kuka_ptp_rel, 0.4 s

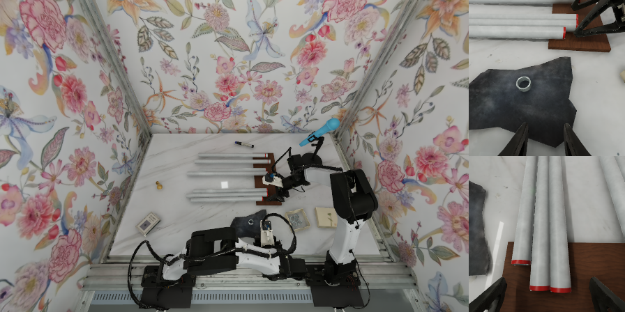R joints 13 113 66 -29 -45 -71, 347 -101 36, 0 73 -68, 100 0 1, 85. L joints -90 122 78 -51 -53 -97, 139 -53 39, 81 7 -59, 8 -100 -1, 37. Camera -133 63 887, 63 0 -77, -1 -100 0

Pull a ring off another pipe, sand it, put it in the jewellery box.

R: PTP_REL {A1 -0.01, A2 -0.10, A3 -0.02, A4 -0.16, A5 -0.01, A6 -0.04}
R: GRIP(86.4)
L: GRIP(37.4)
